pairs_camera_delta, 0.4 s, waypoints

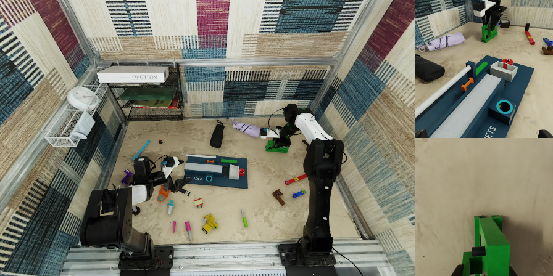R 353 33 1000, -22 53 82, 14 -81 56, 32. L -100 145 835, 89 -19 42, 42 71 -56, 89. Camera 863, -1 -63 -78

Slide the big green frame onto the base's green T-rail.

R: position x=-59 y=-13 z=-47 rotation rx=+0.8 ry=-1.2 rz=+0.9 grip=-11 | L: position x=+0 y=+0 z=+0
